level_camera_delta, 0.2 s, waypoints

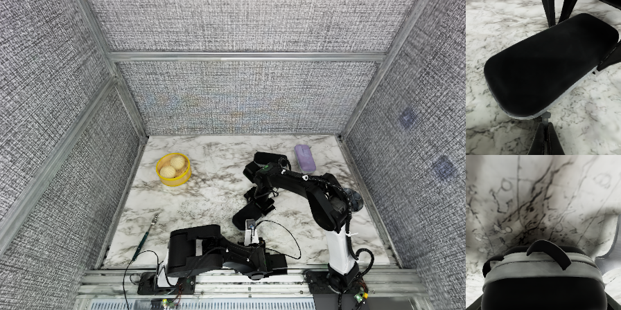R 103 865 404, -14 98 -14, 67 -1 -74, 81. L 64 864 287, -4 60 80, 100 0 6, 3. Camera 887, 0 77 64, 100 0 0

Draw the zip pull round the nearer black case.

R505494506502480498490 L504492495502520498497
